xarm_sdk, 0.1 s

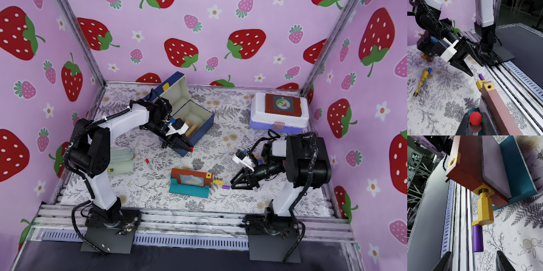R 135 -157 86, -30 87 -38, 70 -7 -71, 44. L 224 21 203, -42 -85 -31, -90 43 3, 11. Camera -194 -42 911, 56 1 -83, 4 -100 1
right.set_servo_cartesian([134.8, -157.3, 86.4, -118.4, -36.3, 37.0])
right.set_gripper_position(404)
left.set_servo_cartesian([224.1, 21.0, 202.6, 174.1, -71.8, -109.7])
left.set_gripper_position(104)

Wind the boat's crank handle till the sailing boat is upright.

right.set_servo_cartesian([135.0, -157.3, 86.2, -118.3, -36.3, 37.0])
right.set_gripper_position(402)
left.set_servo_cartesian([223.6, 16.3, 218.0, 179.1, -75.5, -115.1])
left.set_gripper_position(0)
